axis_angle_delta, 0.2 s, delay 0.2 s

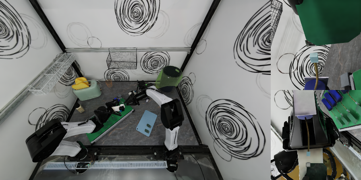R 301 -3 220, -33 89 -32, -29 -41 -86, 22. L 348 77 185, 91 -41 -11, -26 -32 -91, 19. Camera -55 -71 801, 64 0 -77, 0 -100 0

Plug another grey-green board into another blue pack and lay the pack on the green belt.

right position: 2.4 1.2 -3.2; rotation: -0.78 -0.59 -0.21 3.9; gripper: 0.0
left position: -0.8 -1.4 2.4; rotation: -0.52 -0.54 -0.66 4.0; gripper: 0.0
